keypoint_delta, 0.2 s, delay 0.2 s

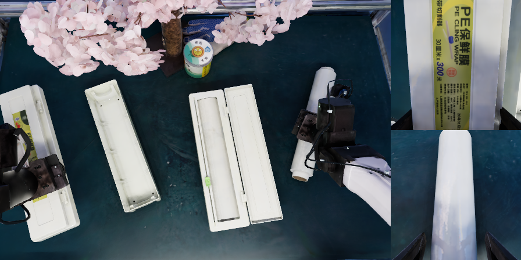R 317 728 255, 21 77 60, 95 0 -33, 70. L -327 623 93, -12 95 29, 92 0 38, 86. Camera 769, 0 95 30, 100 0 0

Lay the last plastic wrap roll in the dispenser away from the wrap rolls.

R500505501502502496494501501 L500500500463500485537500515
